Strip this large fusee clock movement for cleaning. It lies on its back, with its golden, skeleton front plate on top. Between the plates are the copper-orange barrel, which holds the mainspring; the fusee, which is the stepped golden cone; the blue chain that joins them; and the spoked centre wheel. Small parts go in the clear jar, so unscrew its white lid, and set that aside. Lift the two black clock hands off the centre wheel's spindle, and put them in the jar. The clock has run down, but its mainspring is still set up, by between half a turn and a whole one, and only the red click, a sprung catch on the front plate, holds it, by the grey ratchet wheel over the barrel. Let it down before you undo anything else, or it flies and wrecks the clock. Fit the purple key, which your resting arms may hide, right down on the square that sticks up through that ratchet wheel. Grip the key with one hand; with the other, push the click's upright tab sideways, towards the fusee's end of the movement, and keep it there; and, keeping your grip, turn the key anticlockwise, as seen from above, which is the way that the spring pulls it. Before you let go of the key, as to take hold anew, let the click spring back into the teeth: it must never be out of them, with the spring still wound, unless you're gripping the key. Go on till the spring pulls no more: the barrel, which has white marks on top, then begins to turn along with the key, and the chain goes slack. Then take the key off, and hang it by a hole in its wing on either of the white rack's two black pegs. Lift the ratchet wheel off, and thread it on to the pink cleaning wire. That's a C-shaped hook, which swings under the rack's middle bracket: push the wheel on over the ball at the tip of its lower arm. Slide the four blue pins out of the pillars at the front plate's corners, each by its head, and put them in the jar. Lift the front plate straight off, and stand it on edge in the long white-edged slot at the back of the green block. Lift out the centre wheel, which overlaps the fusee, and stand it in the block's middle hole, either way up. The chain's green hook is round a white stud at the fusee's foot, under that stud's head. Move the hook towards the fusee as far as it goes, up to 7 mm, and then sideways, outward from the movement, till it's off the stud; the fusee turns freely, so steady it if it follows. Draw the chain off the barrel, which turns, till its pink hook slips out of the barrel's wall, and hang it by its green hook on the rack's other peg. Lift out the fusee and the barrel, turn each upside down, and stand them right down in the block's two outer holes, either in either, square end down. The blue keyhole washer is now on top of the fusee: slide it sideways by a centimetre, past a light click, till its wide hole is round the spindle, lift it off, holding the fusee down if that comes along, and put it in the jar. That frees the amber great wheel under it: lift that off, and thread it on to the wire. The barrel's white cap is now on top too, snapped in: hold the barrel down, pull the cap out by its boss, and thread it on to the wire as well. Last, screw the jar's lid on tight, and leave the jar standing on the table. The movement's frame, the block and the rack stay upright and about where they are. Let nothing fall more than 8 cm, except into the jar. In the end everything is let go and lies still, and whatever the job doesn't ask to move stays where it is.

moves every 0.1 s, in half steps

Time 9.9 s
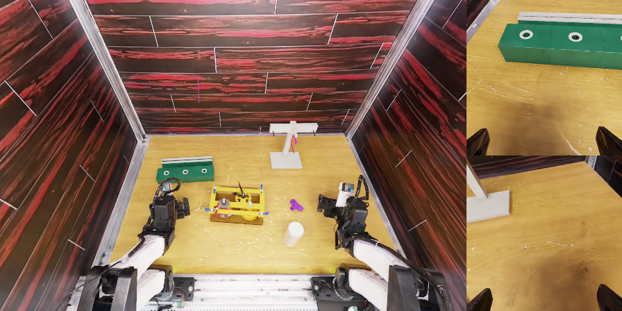C551 R600701358509547588598509485093 L436704355483556581598503518093

R495496497497502501500 L509494496
R488492492494504504500 L516488490503504499500
R475482483486508509500 L534470477505506498500
R471468478481516511500 L548458464508506497500
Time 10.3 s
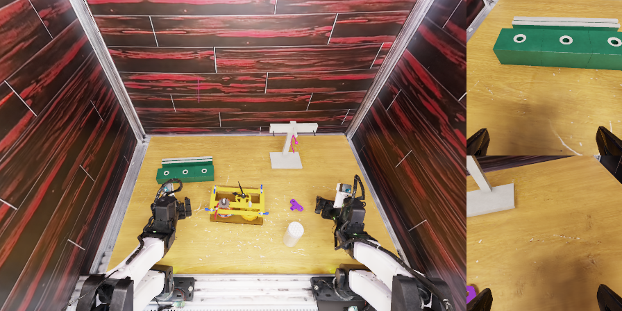C551 R596700356507550586598511486093 L440701354487554583599502514093

R481468481484518510500 L539470464
R485480472477524511500 L533478458500500500500
R489494461468528510500 L533482454497498501500
R479486458467528512500 L544472449500502500500
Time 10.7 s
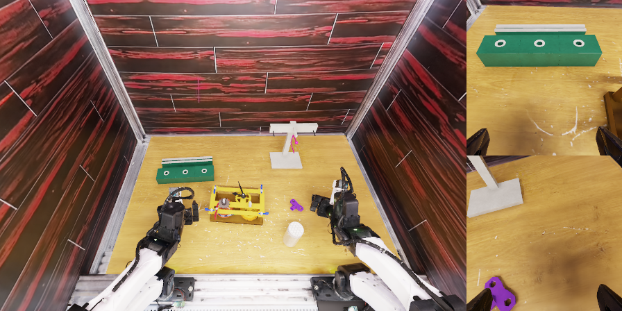C551 R589696353508559580597514480093 L450696348495552586600500506093

R492484467478524509500 L525470464
R496484464476526508492 L520464465505494498500
R492488458473528509492 L526466462506494501500
R478476460472526510495 L543460452509500500500
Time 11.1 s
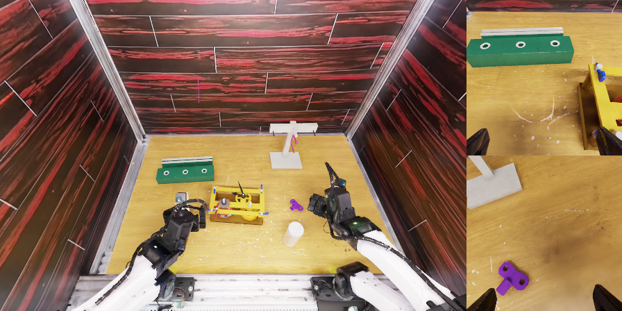C551 R585693349510569572594517471086 L459691341502549587600499499093

R489480469478524507500 L521464468509494500500
R494486463477526506494 L514464469510490498495
R491488460475528505494 L518464464513490497495
R479478458471526508500 L542458454513498496500
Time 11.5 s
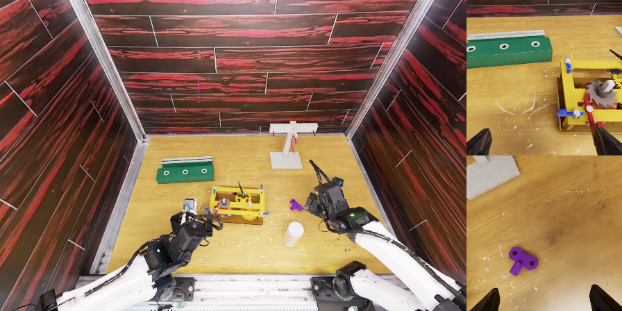C551 R579690345511578562591518462080 L468688334508546588600498492089

R491480469479524505500 L522464471513492497500
R495482466479524505494 L515470474513488497500
R490486459476524503494 L522472471515490497500
R477480457472524506500 L544468457518498496500
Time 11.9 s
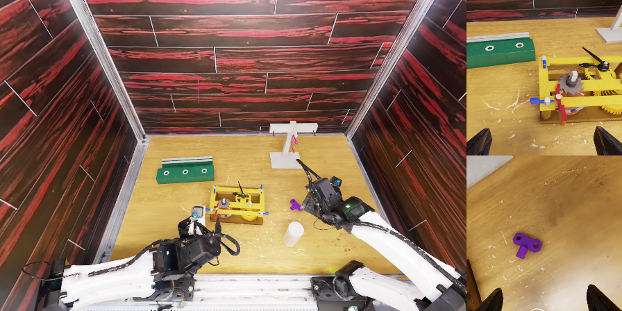C551 R575688341511585552587517453075 L476686327513544589599498486089

R488482467480520503500 L524470474516494495500
R490486463478522507500 L524472479519492494492
R484490456474522507500 L532474476521494490492
R470484453470522510500 L555470463522502491495
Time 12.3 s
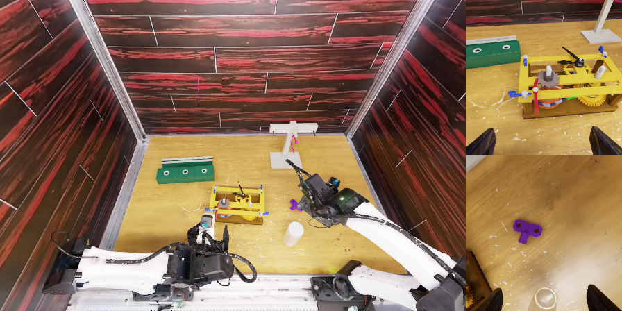C551 R571685337512590542582515444075 L484685321517540590598498482081

R481488463478518507500 L537474476519500494500
R483490460476518508500 L537476481519500489500
R480492456473520509500 L544478480520502488500
R469488455469520509500 L569482470523508489500
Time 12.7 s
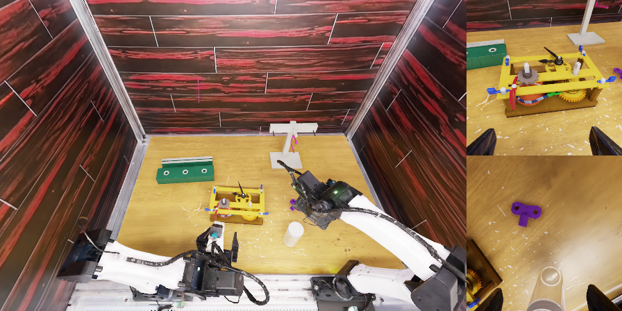C551 R565684333509595531576514437075 L492685316521535591597499478080

R479492462477516506500 L553482480520504492500
R481494459475518505500 L556484484519504489494
R479496453472518506500 L564480485519506485494
R470492453469520509500 L582490479522510487500
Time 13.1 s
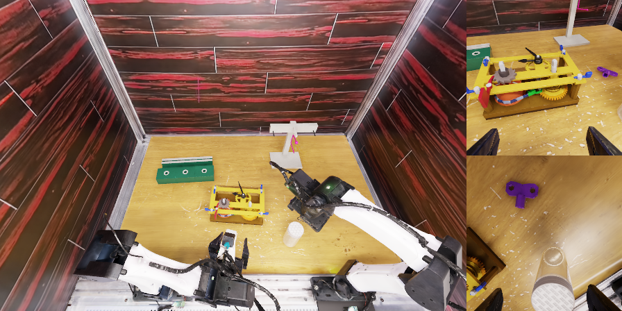C551 R560683329506598520571510430075 L502688313526530592596498473075

R470494453470520510500 L591498481523512489500
R475496453470518510500 L591502484523512489500
R476498454471518508500 L587506488522512491500
R483496462476514503500 L590506492521512490500
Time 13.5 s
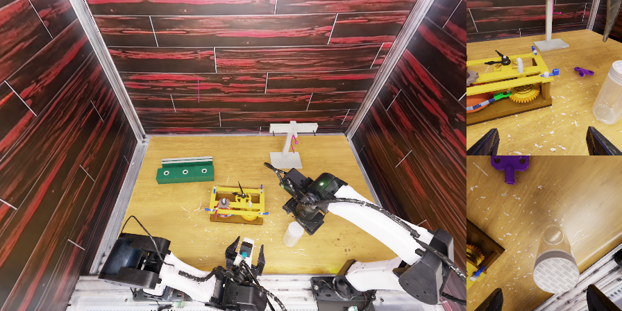C551 R555683325500600508564506424075 L516693310535522591593500464075

R489496469481512502500 L589504496519510489500
R494496472484508501500 L590504499516510486500
R500494478487506498500 L592504504514512487500
R505494482491504495500 L597500509513512484500
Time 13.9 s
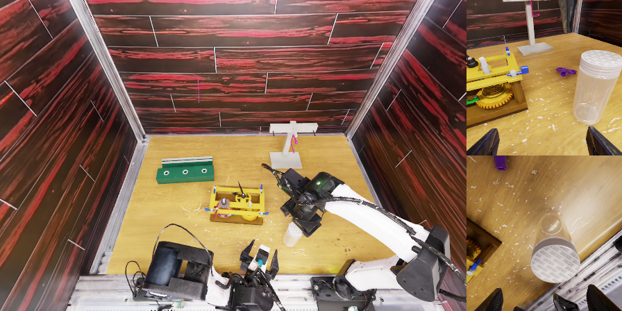C551 R552684322497600503561504421075 L529699310541515590591504458075

R506494485494502495500 L592498509511512483500
R509494487494502495500 L569494506509510487500
R509494487494502495500 L555494506508508488500
R508494488494502495500 L547494509507508490500
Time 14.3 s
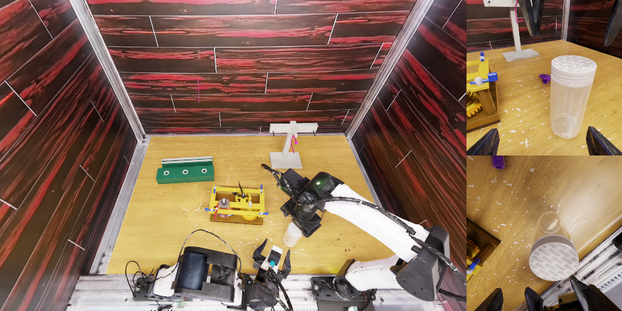C551 R552683322498600502561503421075 L539700311546509588589501454075

R507494490496500495500 L545502509505506494500
R506496492 L536508509505506496500
R505500496 L530506507504504497500
L526508507
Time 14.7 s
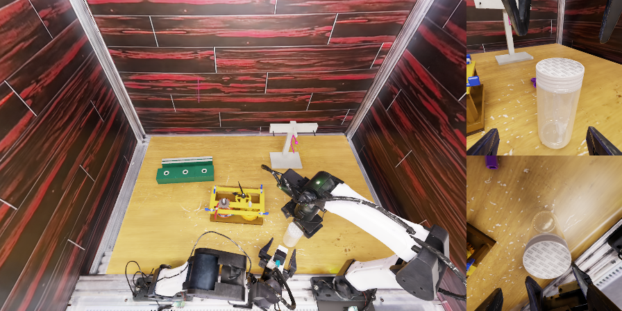C551 R553683321500600500561500421075 L545701312548506588588500452075

L520506506
L517506506503502499500
L516508508
L518512509504502500500
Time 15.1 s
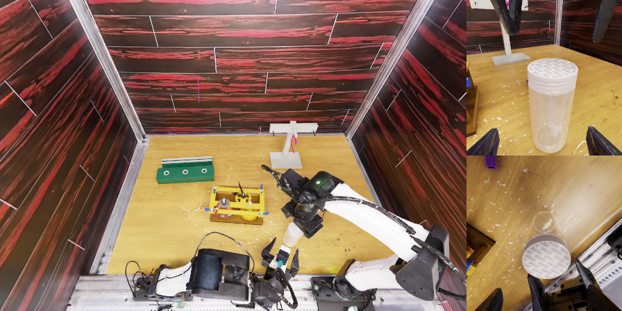C551 R553683321500600500561500421075 L547702312549505587587499451075

L519510507
L512508506
L509504505
L504502505
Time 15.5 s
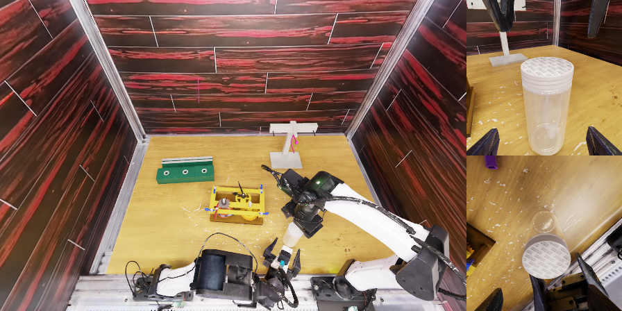C551 R553683321500600500561500421075 L548703312549504587587500451075

L504504505
L504504505
L504504505
L503504504
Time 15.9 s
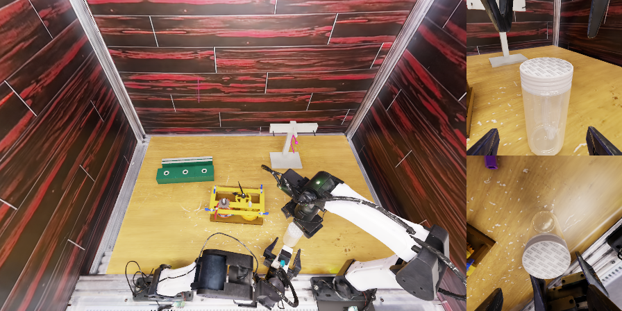C551 R553683321500600500561500421075 L549703313549504587587500451075

L501502503
hold
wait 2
R502504501 L504504505
R504508500500502500500 L507508508
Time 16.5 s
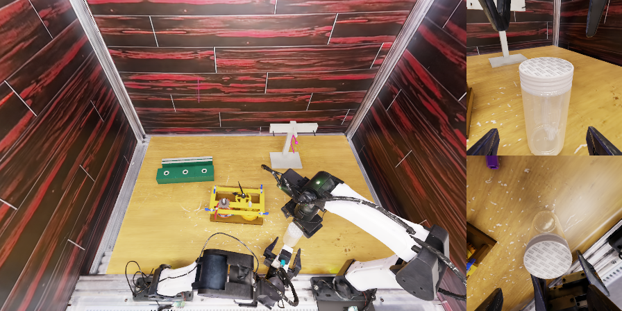C551 R553683321499600500561501421075 L549703313549504587587500451075

R508520502 L515516519
R512530499 L520520526
R513536500 L523520530500502500493
R510532503 L522516527500502500493
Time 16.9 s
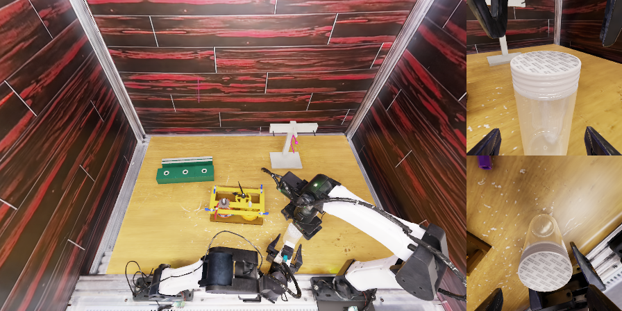C551 R554687321500600499561499421075 L552707318548504587587500452070

R507526504 L519512521
R505518503 L516506513
R505514503 L512506511
R505512503 L510504512
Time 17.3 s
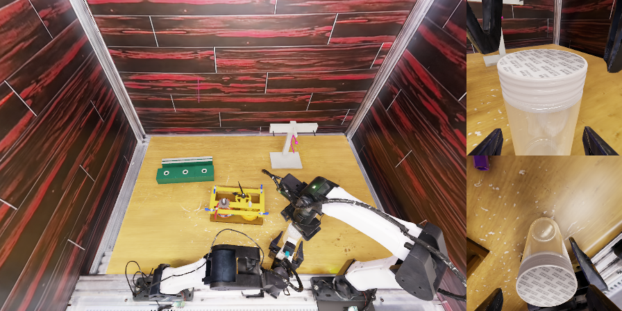C551 R554691321500600500561500421075 L554708321549504587587500451069

R506512501 L509506514
R507512499 L509506514
R507512499 L510506512
R507510499 L509506509
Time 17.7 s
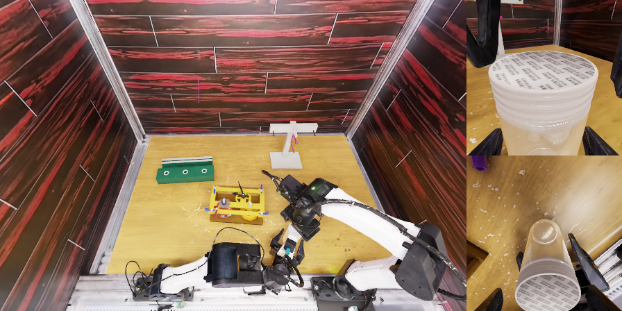C551 R554692321500600500561500421075 L556708323549503587587499451069

R505506498 L504506505
R505504498 L502506501
R506502496 L501508498
R507502495 L501506498
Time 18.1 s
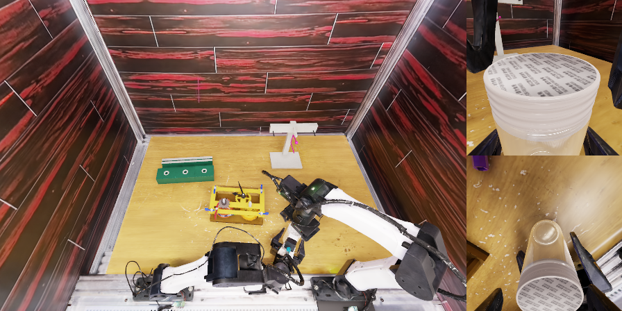C551 R554693322499600500561501421075 L556708324549503587587499451069

R509502496 L500506500
R506500496 L500506500
R504500500 L501506498
R503500499 L500504500
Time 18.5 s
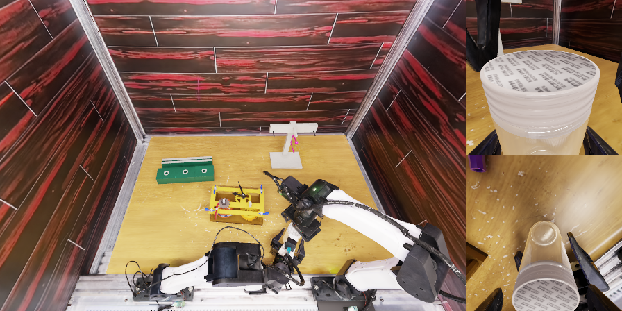C551 R555693321499600500561501420075 L556708324549504587587500451069

hold
hold
hold
hold
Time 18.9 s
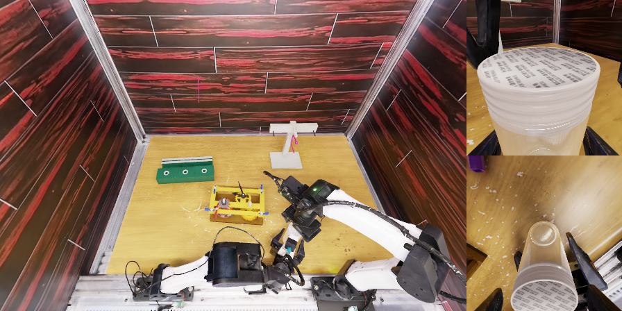C551 R555693321499600500561501421075 L556709324549504587587500451068

R500500500500500500460 L500498500500500500460
R500500500500500500460 L500498500500500500460
R500500500498500499460 L500498500500500500460
R500500500500500500460 L500498500500500500460
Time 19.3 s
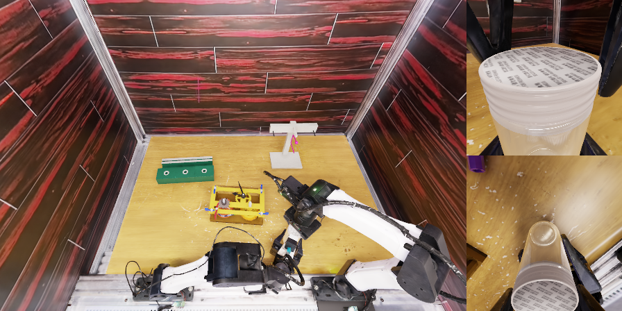C551 R555693321499600500561501421055 L556709324549504587587500451055

R500500500500500500460 L500498500500500500460
hold
L500500500
hold
L500502500
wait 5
R500500500501470498490
R500500500501440498490
R500500500501414498490
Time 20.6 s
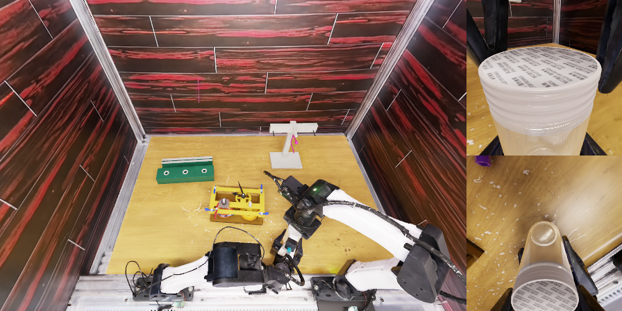C551 R555693321499600500571501430055 L556709324549504587587501451055

R500500500501400498490
R500500500501394498490
R500500500501392498490
R500500500501420498490
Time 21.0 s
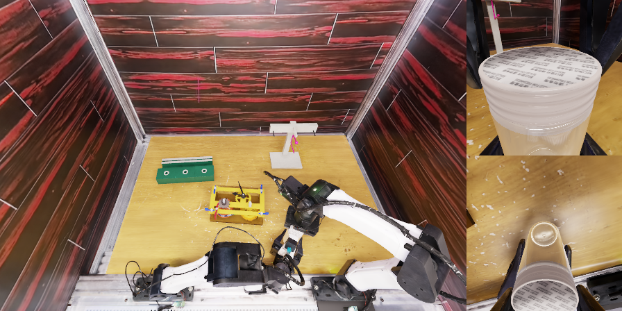C551 R555693321499600500596501471055 L556709324549504587587501450055

R500500500501450498490
R500500500501474498490
R500500500500488500490
R500500500500494500514
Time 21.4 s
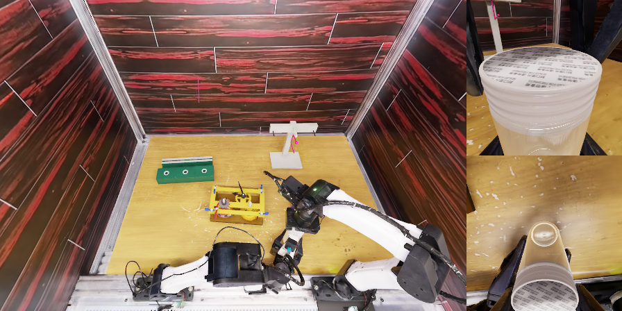C551 R555693321499600500599501486055 L556709324549504587587500450055

R500500500500496500513
R500500500500498500512
hold
hold
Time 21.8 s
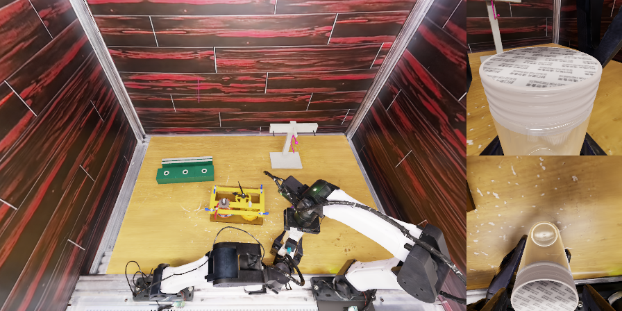C551 R555693321499600500599501488067 L556709324549504587587500450055

hold
R500500500498546499500
R500500500498592499500
R500500500498630499500
R500500500497648501500
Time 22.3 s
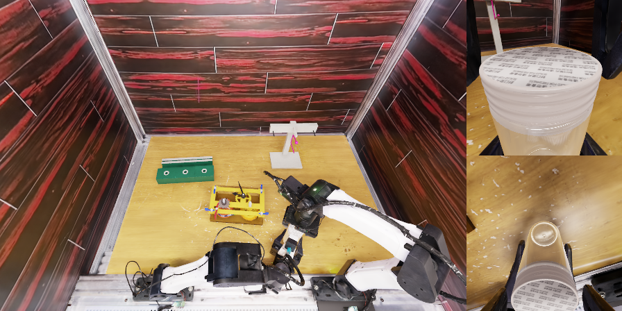C551 R555693321499600500587501451067 L556709324549504587587500450055

R498500499498614499500
R498500499498574499500
R500500500498540499460
R500500500500522500460
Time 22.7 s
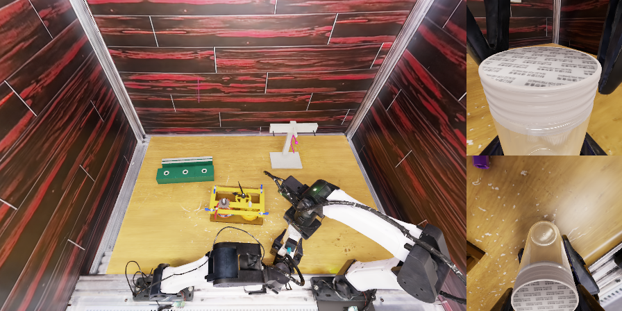C551 R555693321499600500565501424055 L556709324549504587587500450055

R500500500500512500460
R500500500500508500460
R500500500500504500460
R498500499500472500490
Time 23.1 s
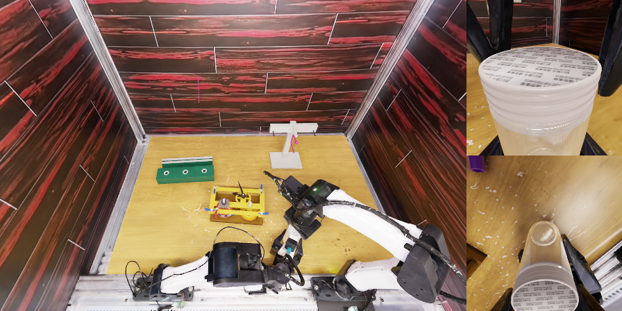C551 R555693321499600500562501421055 L556709324549504587587500450055

R500500500501440498490
R500500500501414498490
R500500500501398498490
R500500500501392498490
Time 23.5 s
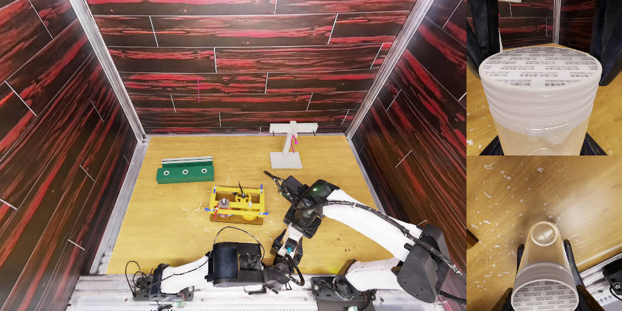C551 R555693321499600500584501446055 L556709324549504587587500450055

R500500500501388498490
R500500500501416498490
R500500500501444498490
R500492500501468498490
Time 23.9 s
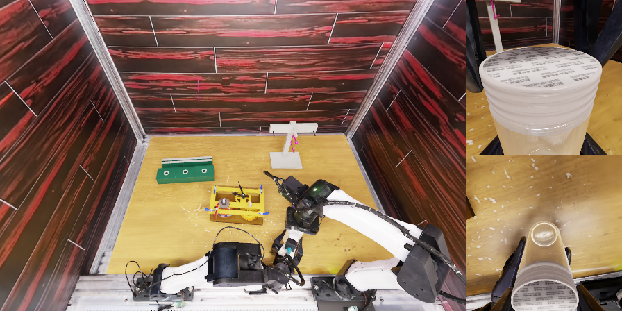C551 R555693321499600500598501479055 L556709324549504587587500450055

R502484501500480500490
R502474501500486500490
R500468500500490500490
R500474500500490500490
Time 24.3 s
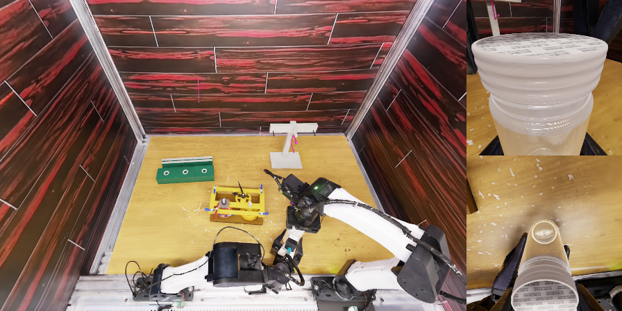C551 R555690321499600500599501483055 L556709324549504587587500450055

R500484500500492500490
R500490500500492500490
R497492501500492500490
R496492503502492501490
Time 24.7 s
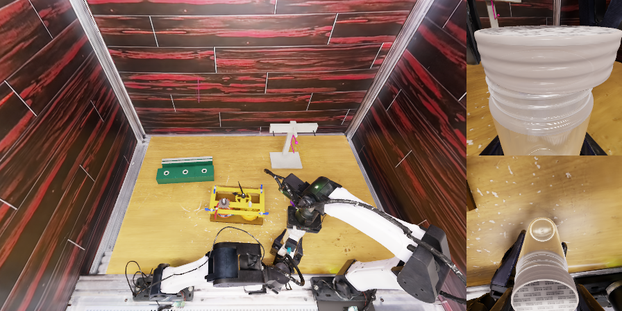C551 R556690320500600499599500484055 L556709324549504587587500450055

R495492504502492501490
R495494504502494501490
R498496504
hold
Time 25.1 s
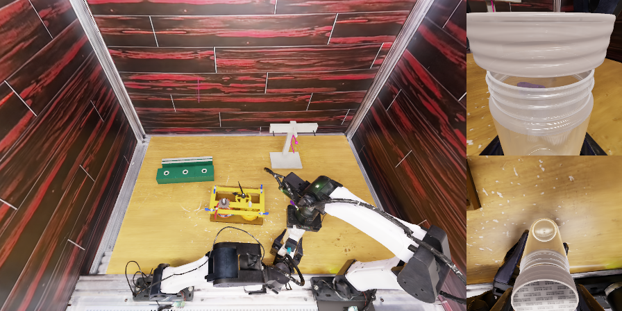C551 R555689321499600500599501487055 L556709324549504587587500450055

hold
hold
L500500500500500500521
L500500500500500500521
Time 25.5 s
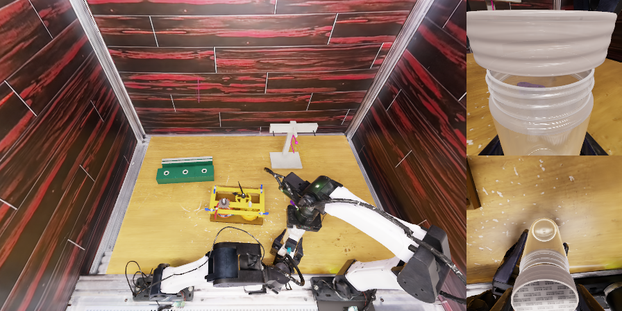C551 R555689321499600500599501487055 L556709324549505587587501450065

L500500500500500500518
L501492498
L501486498
L503486499
R500498500 L501486494
R500494500 L499486488
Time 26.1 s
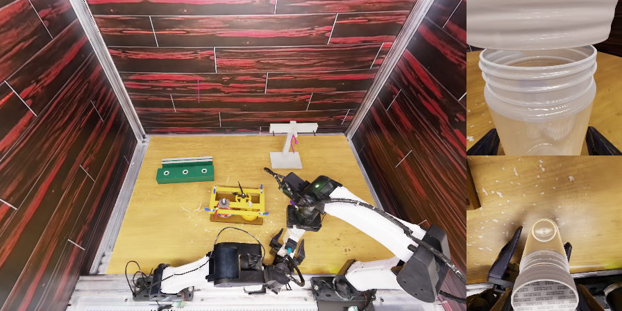C551 R555688321499600500599501487055 L556711324549506587587503450074

R503482499 L492482476
R507474499 L484478469
R530466498 L478470455499502493500
R554464496 L475458447499500488500
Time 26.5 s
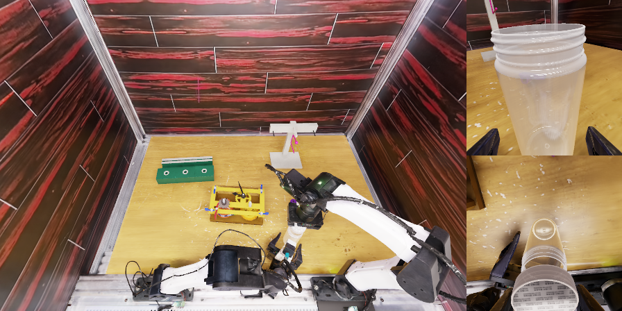C551 R557685322499600500599501486055 L553712319551508586586506449074

R580474494 L479454453500498487500
R590482490 L483452462499496484500
R586494490500494500490 L486456475498496486500
R582522486497490496490 L488460485497494487500
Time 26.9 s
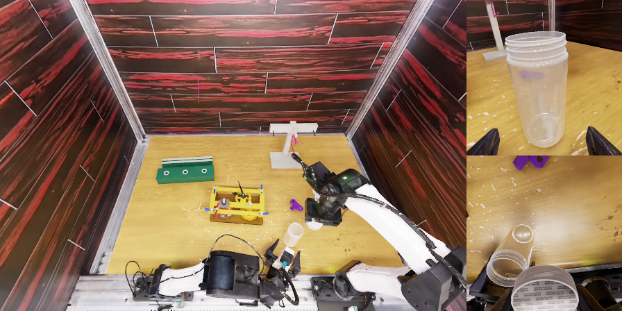C551 R570681323498600502598502482055 L550710313551507586585506448074

R575544485495488497490 L491464486499496488500
R571554489496488498490 L495468488499496488500
R560562497502490501490 L497474489500498491500
R547570504505488503490 L497472492498498490500
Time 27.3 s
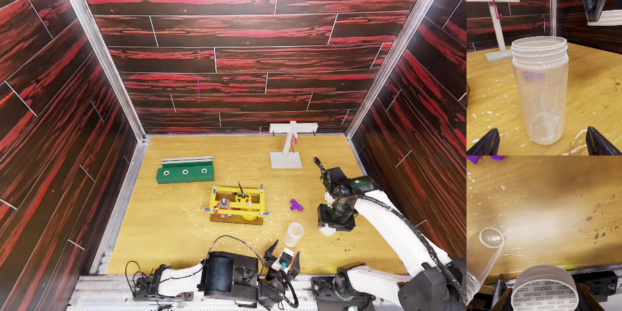C551 R582690321500600497598499482055 L549709312551506586586505449074

R542578506508488502490 L498472495498498490500
R526554511508490502490 L498472495498498490500
R521554515510490503490 L501472494499498488500
R522562518512492504490 L501472494498498490500
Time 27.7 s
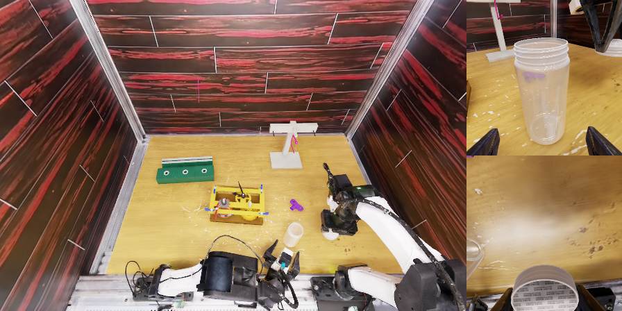C551 R588699321500600498599499485055 L549708312551506586586504449074

R527576509507494504490 L502476496500498491500
R523574507505494503490 L501482498499498493500
R515564514508494502490 L500494500
R511554514508494502490
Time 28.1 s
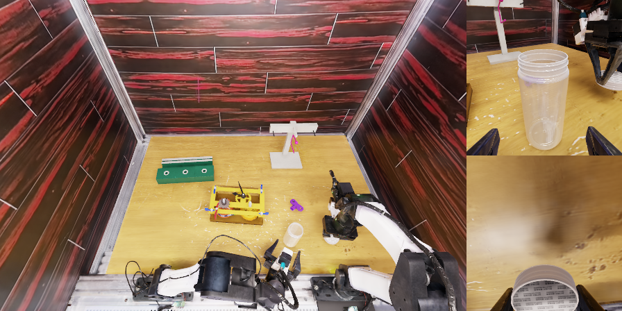C551 R592710320500600497599499485055 L549706312550505587587501450074

R509544514508496502490
R508536511508498502490
R504528506505498503490
R501522503
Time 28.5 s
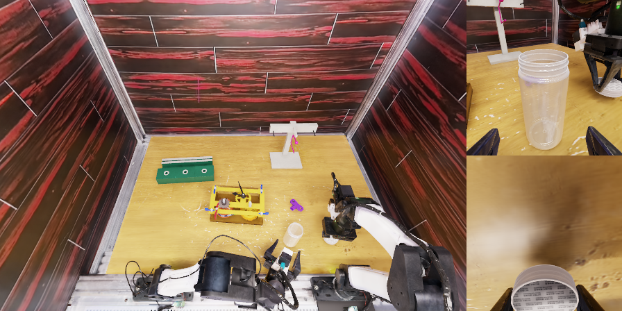C551 R593714322500600500599500486055 L549706312550505587587501450074

R499522502
R499526497
R498526495
R496526494
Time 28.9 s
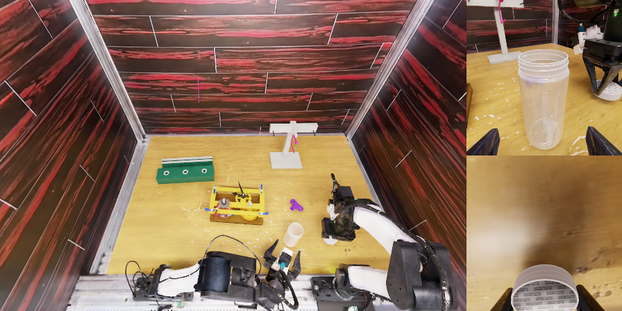C551 R593716322500600500599500487055 L549706312550505587587501450074

R497526496
R497526496
R496522495
R497520496
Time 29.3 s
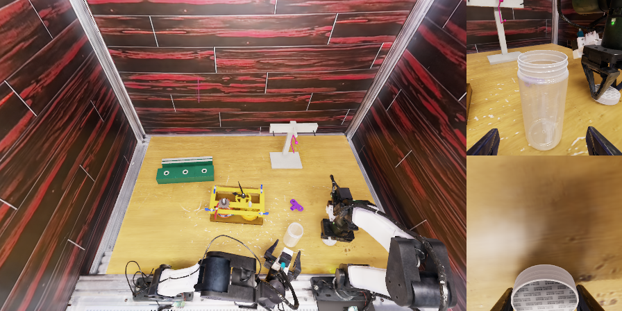C551 R593719322500600500599500487055 L549705312550504587587501450074

R497516496
R496514494
R496510494
R497510492
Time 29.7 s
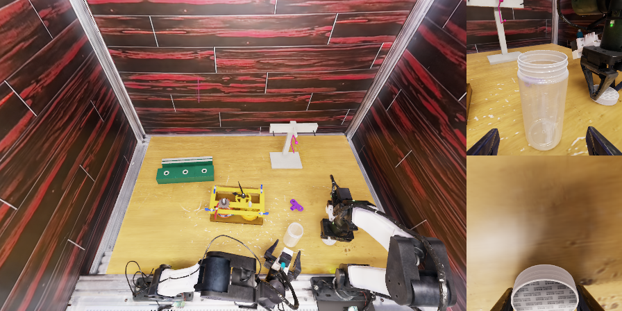C551 R593719323500600501599500487055 L549705312550504587587501450074

R496510491
R496510491
R496508494
R496504498
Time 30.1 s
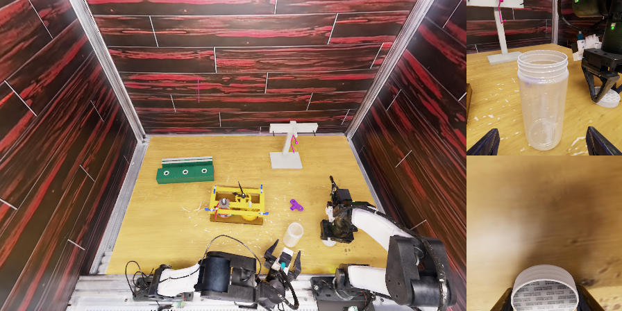C551 R593720322500600500599500487055 L549705312550504587587501450074

R496504498
R497504496
R497502496
R498502495
R500502496
R500502496
